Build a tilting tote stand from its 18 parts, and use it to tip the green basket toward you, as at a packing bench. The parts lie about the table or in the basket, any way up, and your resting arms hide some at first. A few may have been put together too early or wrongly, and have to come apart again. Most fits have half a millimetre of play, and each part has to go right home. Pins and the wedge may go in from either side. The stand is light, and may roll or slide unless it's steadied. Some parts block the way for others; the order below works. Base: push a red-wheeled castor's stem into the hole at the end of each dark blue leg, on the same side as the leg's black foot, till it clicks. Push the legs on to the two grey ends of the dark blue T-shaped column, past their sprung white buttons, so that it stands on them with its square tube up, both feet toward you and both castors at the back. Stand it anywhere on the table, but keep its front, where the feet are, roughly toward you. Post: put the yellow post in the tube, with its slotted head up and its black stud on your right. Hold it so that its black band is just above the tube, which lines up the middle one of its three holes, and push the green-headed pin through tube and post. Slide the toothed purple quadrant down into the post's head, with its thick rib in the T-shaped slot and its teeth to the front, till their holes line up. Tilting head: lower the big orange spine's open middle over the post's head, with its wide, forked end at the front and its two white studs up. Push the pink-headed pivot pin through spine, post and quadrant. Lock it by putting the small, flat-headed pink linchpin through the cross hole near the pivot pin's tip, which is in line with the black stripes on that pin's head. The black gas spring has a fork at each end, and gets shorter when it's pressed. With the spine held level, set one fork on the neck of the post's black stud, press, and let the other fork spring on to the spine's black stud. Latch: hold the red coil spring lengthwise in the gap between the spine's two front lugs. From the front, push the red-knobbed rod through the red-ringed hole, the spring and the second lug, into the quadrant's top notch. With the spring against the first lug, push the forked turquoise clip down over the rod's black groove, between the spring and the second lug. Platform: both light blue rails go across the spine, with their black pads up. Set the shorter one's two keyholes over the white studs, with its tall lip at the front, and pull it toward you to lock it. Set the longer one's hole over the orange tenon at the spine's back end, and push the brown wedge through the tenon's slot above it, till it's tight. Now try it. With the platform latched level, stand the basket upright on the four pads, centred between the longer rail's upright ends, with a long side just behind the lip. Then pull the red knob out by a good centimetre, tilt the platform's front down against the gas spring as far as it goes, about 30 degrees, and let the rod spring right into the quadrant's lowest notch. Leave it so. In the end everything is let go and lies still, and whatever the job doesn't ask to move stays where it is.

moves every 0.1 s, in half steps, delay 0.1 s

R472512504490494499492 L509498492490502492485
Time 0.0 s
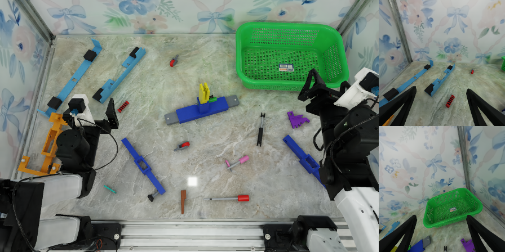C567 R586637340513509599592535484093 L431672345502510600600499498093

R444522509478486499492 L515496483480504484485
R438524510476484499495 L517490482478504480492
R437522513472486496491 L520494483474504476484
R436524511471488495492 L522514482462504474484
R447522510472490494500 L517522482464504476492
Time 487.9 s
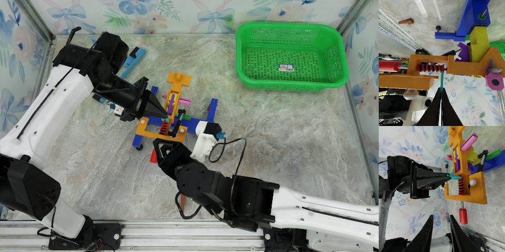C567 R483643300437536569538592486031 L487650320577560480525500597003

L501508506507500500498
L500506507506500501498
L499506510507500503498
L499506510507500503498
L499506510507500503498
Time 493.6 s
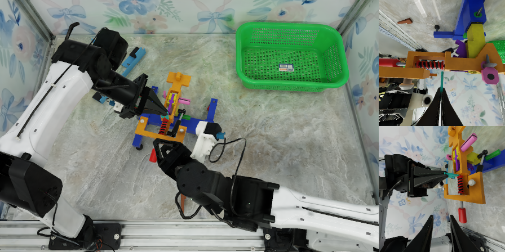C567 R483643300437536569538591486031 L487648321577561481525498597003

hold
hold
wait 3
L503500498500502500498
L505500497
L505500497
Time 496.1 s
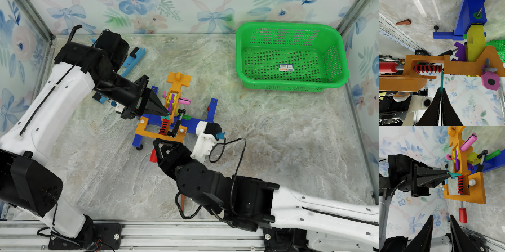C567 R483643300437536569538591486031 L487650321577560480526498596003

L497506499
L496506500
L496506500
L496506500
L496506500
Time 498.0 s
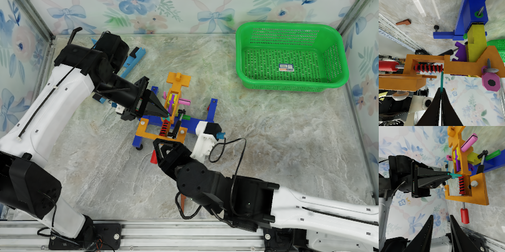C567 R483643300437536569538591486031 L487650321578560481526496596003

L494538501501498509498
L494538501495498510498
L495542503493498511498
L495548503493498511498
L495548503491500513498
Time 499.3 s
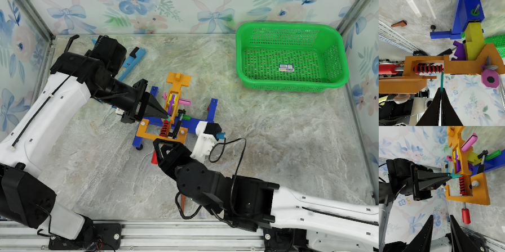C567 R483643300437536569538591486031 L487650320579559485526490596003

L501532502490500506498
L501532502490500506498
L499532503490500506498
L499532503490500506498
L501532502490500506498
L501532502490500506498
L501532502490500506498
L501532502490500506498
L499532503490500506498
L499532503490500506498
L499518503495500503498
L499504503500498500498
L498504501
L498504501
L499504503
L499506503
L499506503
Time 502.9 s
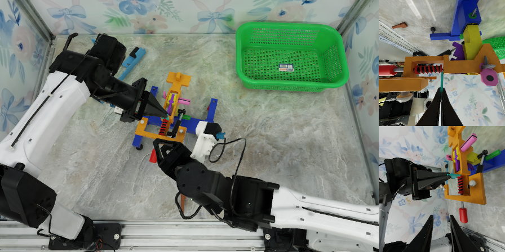C567 R483643300437536569538591486031 L487650321578561486525490596003

L502490496
L503490498
L503490498
L503490498
L503490498
L503492498
L503492498
L503492498
L502494499
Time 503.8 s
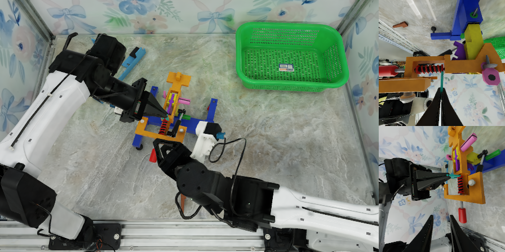C567 R483643300437536569538591486031 L487650320578561485525491596003

L502494499
L503496501
L502496499
hold
hold
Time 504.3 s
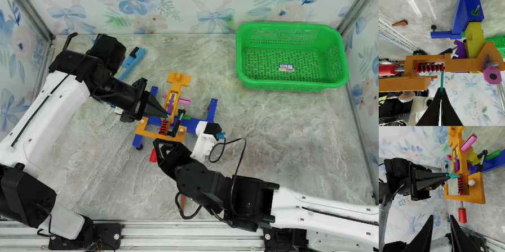C567 R483643300437536569538591486031 L487649320579560486525490596003

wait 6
L498496501497502502498
L499496503492502503498
L498496504490502504498
L499508503484502505498
L498520501483502506498
L499522498484502505498
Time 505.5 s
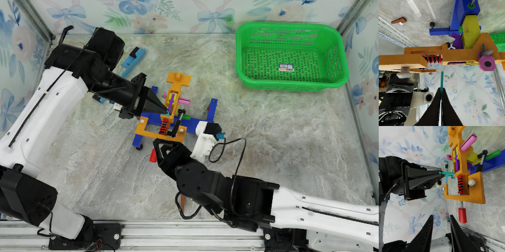C567 R483643300437536569538591486031 L487646321579560485525491596003

L499520498489502505498
L499516498490502504498
L500516500492502503498
L500516500494502501498
L500510500
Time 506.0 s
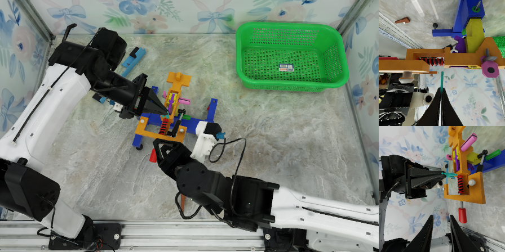C567 R483643300437536569538591486031 L487647321578560482526496596003

L500506500
hold
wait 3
L500502500499500503498
L502502499
hold
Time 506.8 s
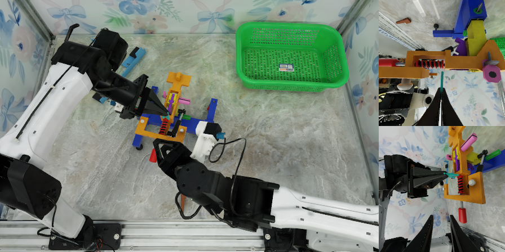C567 R483643300437536569538591486031 L487648321578560481526497596003

L500500500500500504498
hold
hold
hold
hold
hold
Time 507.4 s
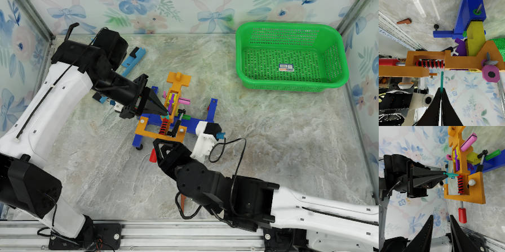C567 R483643300437536569538591486031 L487648321577561481526497596003

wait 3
L500504500
L502508499
L502510499
L500512500
L502518499
L502522499
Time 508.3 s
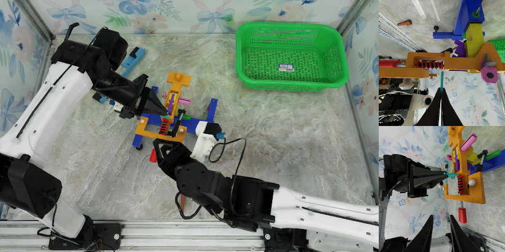C567 R483643300437536569538591486031 L487649321576562481526497596003

L500520500
L501512502
L501508502
L500508500
L500508500
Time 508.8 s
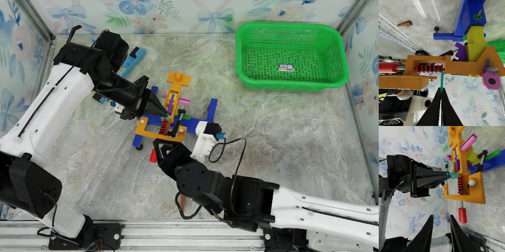C567 R483643300437536569538591486031 L487650321576562481526497596003

L500508500
L500508500
L498508501
L498506501
L498506501
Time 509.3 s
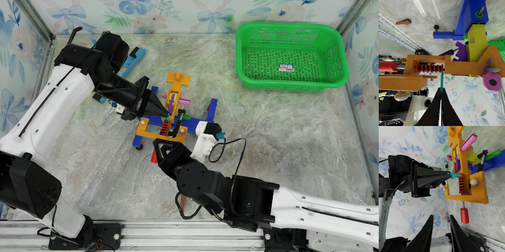C567 R483643300437536569538591486031 L487650321578560481526497596003

L497506502
L498506501
L498506501
L498506501
L498506501
L497506502
L498506501
L494508501502496503498
L491512501503494505498
L488514507503494505498
L486518516500494507498
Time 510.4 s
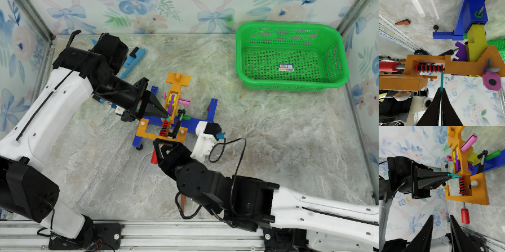C567 R483643300437536569538591486031 L487650320578560483525495597003

L492520517499496510498
L499522513499500513498
L501520509499500513498
L500520507499498513498
L497522499496498512498
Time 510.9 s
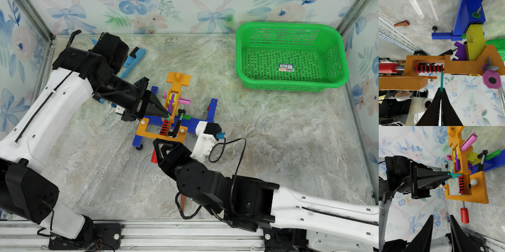C567 R483643300437536569538591486031 L487650321577561483525494597003

L496522493496498509498
L490524495498498508498
L485526495497498507498
L484528501494496506498
L481530507492496505498
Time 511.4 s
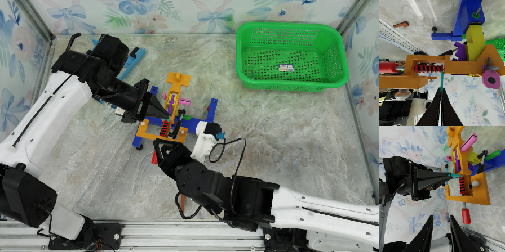C567 R483643300437536569538591486031 L487650320577562485525492597003

L486530511490498506498
L486528516490498506498
L492528514489500509498
L497526514492500510498
L495528508495500510498
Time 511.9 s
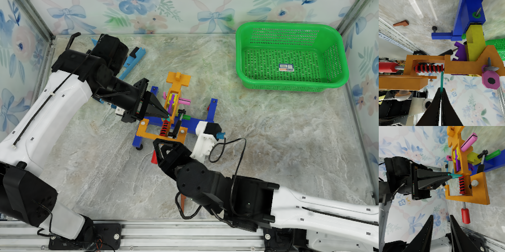C567 R483643300437536569538591486031 L487650321578561484524494597003

L493530500495500510498
L491530501495500510498
L489530502496500509498
L490530504496500509498
L492524503497500507498
L495516503498500504498
L498512504
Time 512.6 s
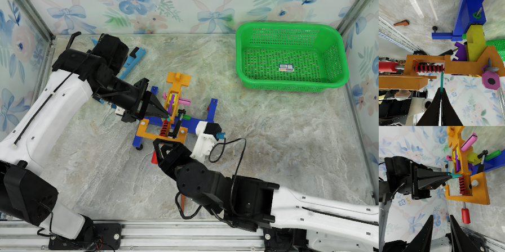C567 R483643300437536569538591486031 L487650320578561484524494597003

L498508504498500501498
L498508504
L498508504
L498508504
L498508504
L498508504
L498508504
L498508504
L498508504
L498508504
L498508504
L498508504
L498508504
L498508504
L499504503
L500502500
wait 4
L496506500501500497498
L488512500
L487516506
L489522512
L491524513496500505498
L497526514495502508498
L500524507496502509498
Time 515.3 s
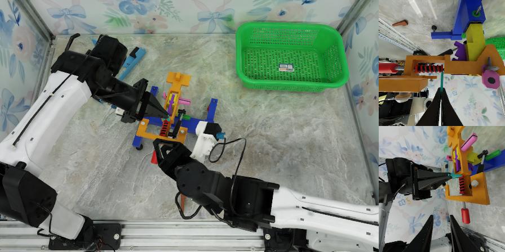C567 R483643300437536569538591486031 L487650320579560484525492597003

L503522501497502511498
L497524492497500511498
L496526486497500511498
L490528487497500507498
L485532491496498505498
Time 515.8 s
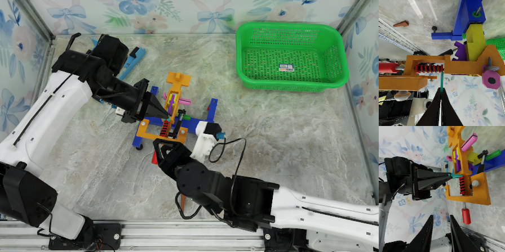C567 R483643300437536569538591486031 L487650320578561485525492596003

L482532497492498505498
L480534503489496505498
L484534508487498506498
L486534516487498506498
L492532514489500509498
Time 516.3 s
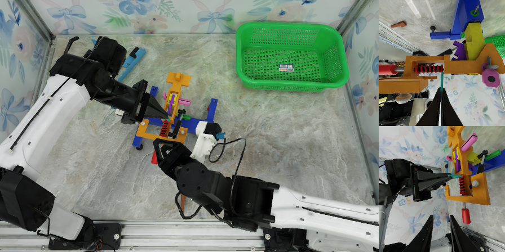C567 R483643300437536569538591486031 L487650320579559486525490596003

L499530513491500513498
L496532505493500511498
L493534497495500510498
L492534498496500509498
L490534499496500509498
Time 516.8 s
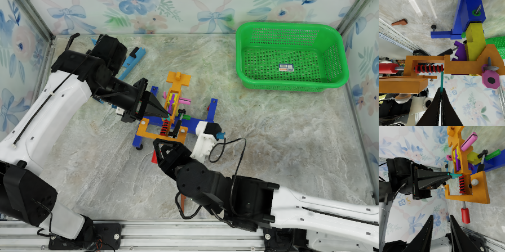C567 R483643300437536569538591486031 L487650320579559484525492597003

L492532503497500511498
L494526501497500507498
L497518502498500504498
L498514501
L500508500498500501498
L500510500
L500510500
L500510500
L500510500
L500510500
L500510500
L500510500
L499510498
L499510498
L500510500
L500510500
L500510500
L500510500
L500506500
L500502500500500500498
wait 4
L500504496
L499506494497500502498
L497506492
L497506492
L496506490
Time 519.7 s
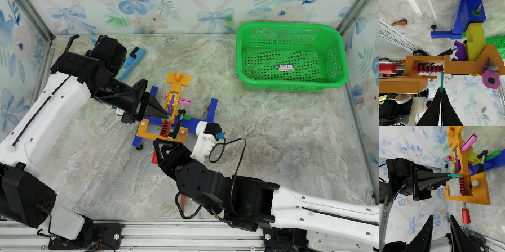C567 R483643300437536569538591486031 L487650320579559485525492597003

L497506488
L497506488
L496506486
L496506486495500503498
L496506486495500503498
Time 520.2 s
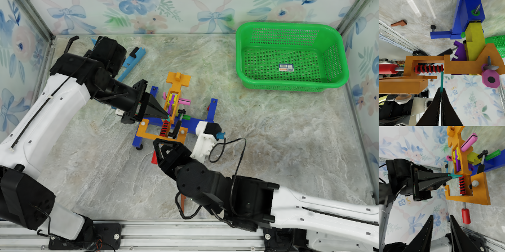C567 R483643300437536569538591486031 L487650320579559486525490596003

L497506488493500504498
L497506488492500503498
L497506488492500503498
L497506488492500503498
L497506488492500503498
L497506488492500503498
L495506489492500503498
L497506488492500503498
L497506488492500503498
L495506489492500503498
L495506489492500503498
L497506488492500503498
L497506488492500503498
L497502492494498501498
L500496496
L499492498500498500498
L500490500504498500498
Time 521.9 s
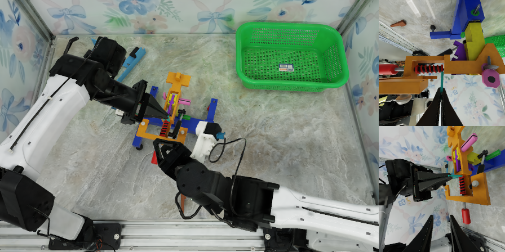C567 R483643300437536569538591486031 L487650320579559486525489596003

L500490500512498497498
L500490500522498493498
L500490500517500494498
L501490502511500495498
L502490503
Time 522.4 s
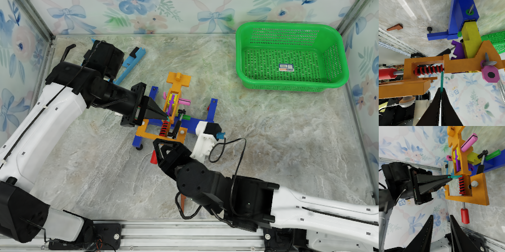C567 R483643300437536569538591486031 L487651319580560491524482595003

L502490503
L502490503
L502490503
L502490503
L502490503
L502490503
L502490503
L502490503
L502492503
L504492502
L503492501
L503494501
L500494500
L500494500
L502494499
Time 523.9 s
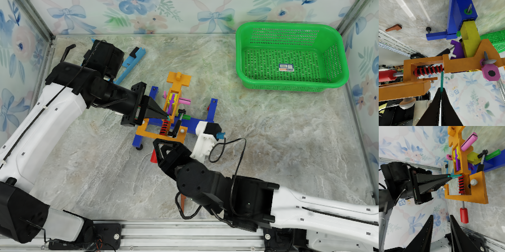C567 R483643300437536569538591486031 L487650320580560492524480595003

L502494499
L502494499
L500494500
L502494499
L502494499
L502494499
L502494499
L502496499
L500496500
L500496500
L502496499
L502496499
L502496499
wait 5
L499494503
L497492507
L499494506
hold
L498508501
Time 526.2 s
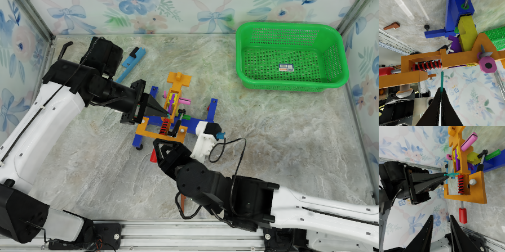C567 R483643300437536569538591486031 L487648320581559493524479595003

L498510504
L498510504
L498508504
L499508503
L500508504
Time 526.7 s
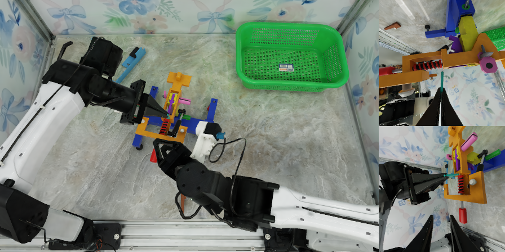C567 R483643300437536569538591486031 L487648320580559492524479595003

L500508504
L499506503
hold
hold
hold
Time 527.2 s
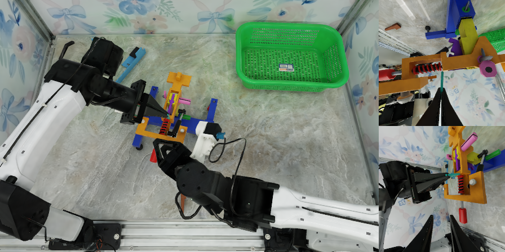C567 R483643300437536569538591486031 L487649320580559492524480595003

L500502500
L500504500
L500508500
L500510500
L500514500
L499516498
L499514498
L500512500
L500510500
L500510500
L500510500
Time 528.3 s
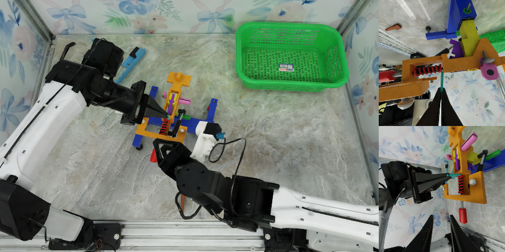C567 R483643300437536569538591486031 L487650320580559491524481595003

L500508500
L498506501
L497506499
L497506499
L497506499
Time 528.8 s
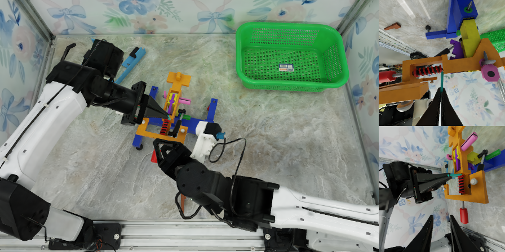C567 R483643300437536569538591486031 L487650320581558491524481595003

L497506499
L497506499
L498506501
L498506501
L498504501
L498504501
L498504501
L498504501
L498504501
L498504501
L498504501
L498504501
L498502501
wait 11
L497500499497498502498
L496500498492498503498
L496498498488498503498
L497496495485498502498
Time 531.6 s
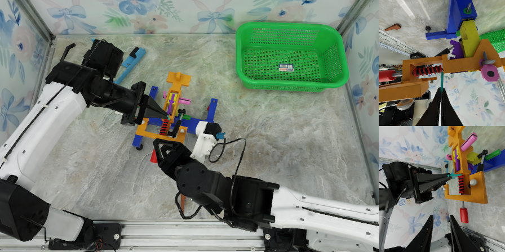C567 R483643300437536569538591486031 L487650320580559492524481595003

L500496493482500502498
L500494493479500501498
L502494492483500499498
L502494492485500498498
L502494492488500496498
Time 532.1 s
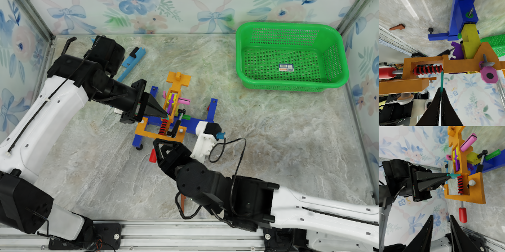C567 R483643300437536569538591486031 L486650321578561489524486596003

L503494493491500496498
L503494493491500496498
L503494493492500495498
L503494493492500495498
L503494493494500494498
